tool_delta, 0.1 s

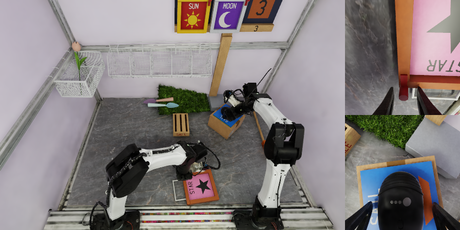R 327 751 629, -27 87 42, 83 -1 56, 91. L 45 836 311, -2 100 5, 12 5 -99, 34. Camera 877, 0 77 63, 100 0 0

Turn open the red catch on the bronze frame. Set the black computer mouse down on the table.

R500497501501500500500 L500500500500500500499
